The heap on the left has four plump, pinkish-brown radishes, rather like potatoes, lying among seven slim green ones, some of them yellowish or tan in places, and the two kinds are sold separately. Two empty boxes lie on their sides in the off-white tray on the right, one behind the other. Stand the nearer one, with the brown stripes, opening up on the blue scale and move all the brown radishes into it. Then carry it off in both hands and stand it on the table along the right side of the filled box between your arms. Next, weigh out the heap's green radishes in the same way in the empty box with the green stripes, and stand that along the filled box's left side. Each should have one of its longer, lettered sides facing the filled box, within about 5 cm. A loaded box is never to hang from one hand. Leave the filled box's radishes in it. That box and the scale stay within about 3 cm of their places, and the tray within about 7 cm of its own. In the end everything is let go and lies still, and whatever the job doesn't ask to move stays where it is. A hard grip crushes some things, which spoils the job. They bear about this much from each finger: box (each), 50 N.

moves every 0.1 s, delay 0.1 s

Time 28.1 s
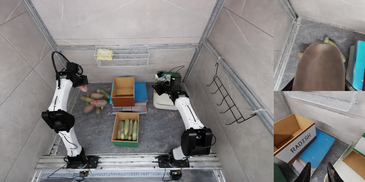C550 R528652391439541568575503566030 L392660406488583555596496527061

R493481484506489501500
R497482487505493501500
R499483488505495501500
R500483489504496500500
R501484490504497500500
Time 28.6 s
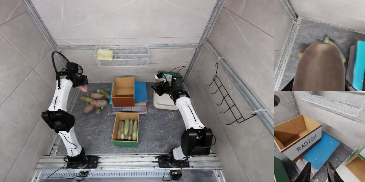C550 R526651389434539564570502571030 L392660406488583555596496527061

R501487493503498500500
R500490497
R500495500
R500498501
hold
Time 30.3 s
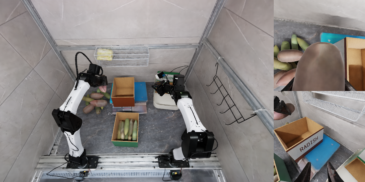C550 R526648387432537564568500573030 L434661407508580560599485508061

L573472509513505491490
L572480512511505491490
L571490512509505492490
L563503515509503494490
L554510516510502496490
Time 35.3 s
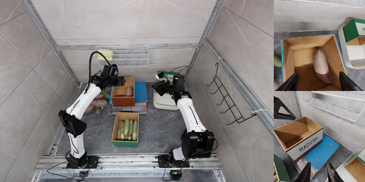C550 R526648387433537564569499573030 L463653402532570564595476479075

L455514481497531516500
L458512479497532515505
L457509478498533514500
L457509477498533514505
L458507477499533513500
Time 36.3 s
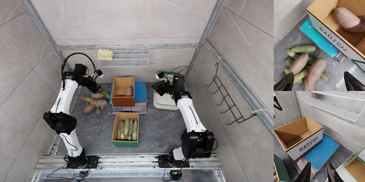C550 R526648387433537564569499573030 L424661394536585539568506427090

L478550485492531514500
L481554486491530514500
L482559486491529514500
L484557487492525514500
L485554489493522513500
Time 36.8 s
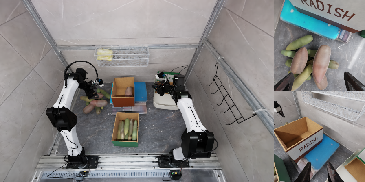C550 R526648387433537564569499573030 L416679390530593520535509407090

L487542493495518511500
L489535496496514509500
L492526496496510505500
L495520494495506503500
L497515494495504502500
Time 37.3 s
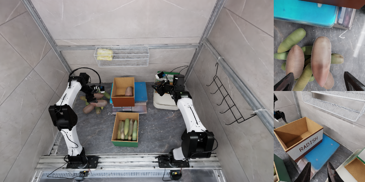C550 R526648387433537564569499573030 L414687390524596516521511403090

L497514493495503501500
L498514493494502501500
L498514492494502500500
L498513493494501500500
L499509494496500500500
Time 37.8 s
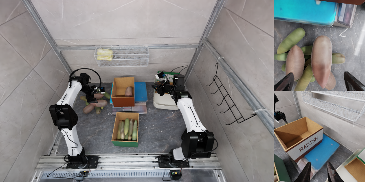C550 R526648387433537564569499573030 L413689390523596515518511402090

L499504495
L499500496
L499498498
L499497499
L500497500
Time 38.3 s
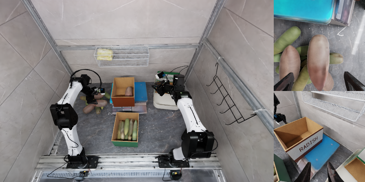C550 R526648387433537564569499573030 L413691389523597511518507402090

L501497500
L501497500
L501497500
L501497500
L500497500
L500497500
L500497500
L500497500
L500497500
L501497500
L500497500
L500497500
L503511503501500502500
L505526506501499503500
L507537507501499504500
L507541511502499504500
L509539514503499502500
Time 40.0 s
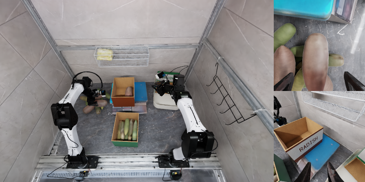C550 R526648387433537564569499573030 L413699388521597509518506402090

L508540515504499501500
L507541514
L507542512
L506533511
L505526509
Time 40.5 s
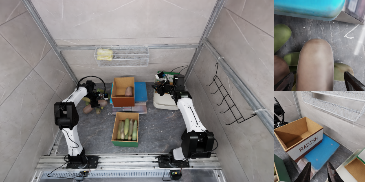C550 R526648387433537564569499573030 L415709390520597513518509402090

L504520506
L503517503
L503517501497499501500
L503518500496500501500
L503516500497500500500
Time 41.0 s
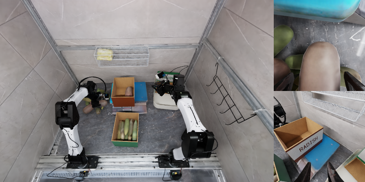C550 R526648387433537564569499573030 L415712391519597514519510402090

L502510500
L501502501
hold
hold
L500500499500500500460
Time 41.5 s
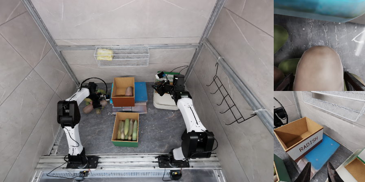C550 R526648387433537564569499573030 L416715392519597512519509402090

L500500499500500500460
L500499500500500500460
L500499499499500500460
L500499499499500500460
L500499500500500500460
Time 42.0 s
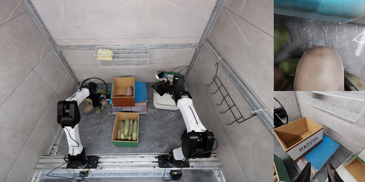C550 R526648387433537564569499573030 L416715392519597513519509402065

L499486499500498499490
L498472498501497498490
L496451497502493497490
L495430497505489495490
L494412500510485493490
L492400499513480490490
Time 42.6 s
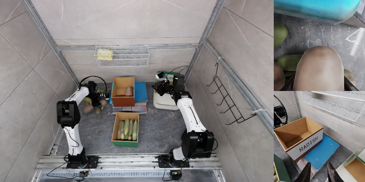C550 R526648387433537564569499573030 L416709390519598509524505403065

L490396497514477488490
L491399495514476487490
L493405493513476487490
L494408492512476487490
L494409492512477487490
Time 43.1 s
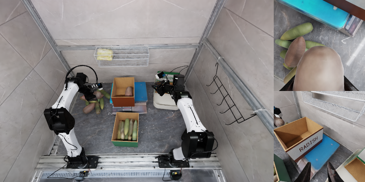C550 R526648387433537564569499573030 L411680389523594525551511414065

L494410491513477487490
L495421490512481489490
L496432489511484490490
L499449491510490492490
L500463493509494494490
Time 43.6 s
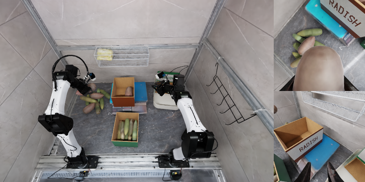C550 R526648387433537564569499573030 L409658387524590537572510431065

L500470496509497496490
L500470498510499497490
L500469499511499498490
L500469499511500498490
L500471500511500498490
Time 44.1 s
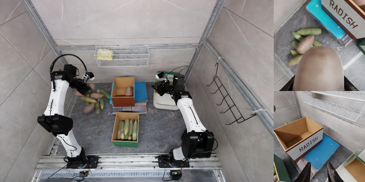C550 R526648387433537564569499573030 L409657386524589538574508433065

L500476501509500499490
L500486503506500499490
L501497505
L500504505
L499506504
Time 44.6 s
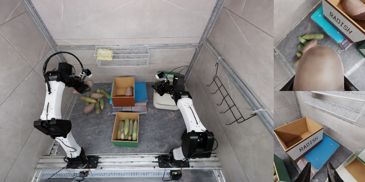C550 R526648387433537564569499573030 L409649385526585546574513434065

L499507503
L499507503
L500507502
L499507502
L499507501
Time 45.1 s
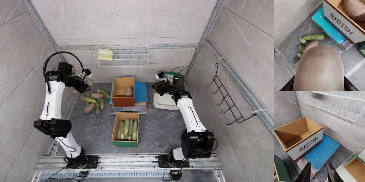C550 R526648387433537564569499573030 L409649386526585546574514434065

L500506501
L500506501
L500504501
L500503501
hold
hold
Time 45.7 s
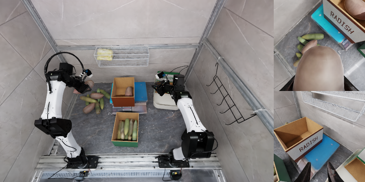C550 R526648387433537564569499573030 L409651386526586545574512434065

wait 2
L510499504503497501490
L521499508505494501490
L535498515509489502490
L547488519515485502490
L554478524522480502490
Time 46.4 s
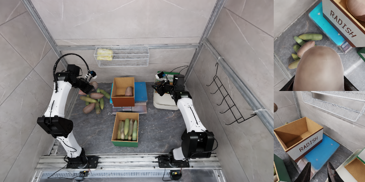C550 R526648387433537564569499573030 L417658389523587543577511437065

L554472530526476502490
L553471535528472502490
L551472539528470501490
L549477542527468501490
L548485545525467501490
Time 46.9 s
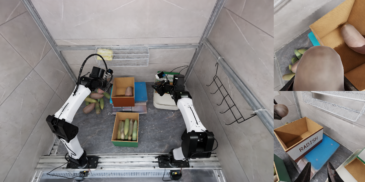C550 R526648387433537564569499573030 L445656396511576564586525456065

L541492544525469502490
L534493539524472502490
L514500532522479504490
L500506529519485505490
L489512521514486504490
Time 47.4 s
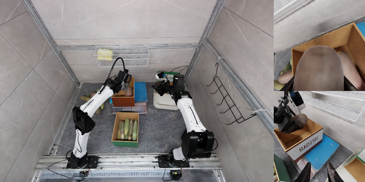C550 R526647387433537564569499573030 L467667409492564576592535480065

L487516517510486504490
L492513511506484501490
L495515506502483500490
L494517500498483501490
L491516496495484503490
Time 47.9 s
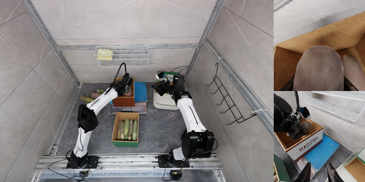C550 R526647387433537564569499573030 L466679413484565574593535490065

L485514492493487506490
L481515490491491509490
L478520488489494512490
L477527487486496514490
L479531487485498514490
